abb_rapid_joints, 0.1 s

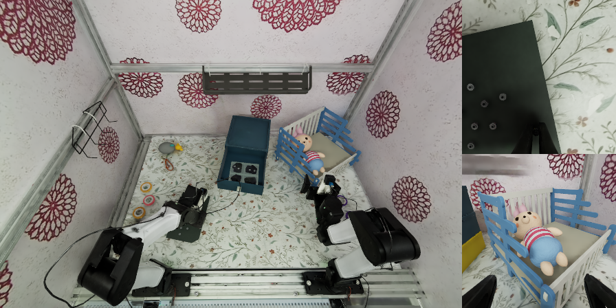R joints 6 90 9 78 15 2, 357 -311 143, 99 -15 -4, -15 -99 -1, 94. L joints -24 77 34 -27 0 0, 243 198 26, 32 -14 -94, -40 -91 0, 6. Camera -116 62 882, 64 -1 -77, -1 -100 0
T_ROB_R: MoveAbsJ [5.8,90.2,9.4,77.9,15.1,2.1], vmax, fine, tool0;
T_ROB_R: g_MoveTo 93.6;
T_ROB_L: MoveAbsJ [-23.6,76.9,33.8,-26.8,0.0,-0.1], vmax, fine, tool0;
T_ROB_L: g_MoveTo 5.9;

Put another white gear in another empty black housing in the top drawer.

T_ROB_L: MoveAbsJ [-23.7,71.3,35.5,-28.1,-0.2,-0.3], vmax, fine, tool0;
T_ROB_L: g_MoveTo 0.0;
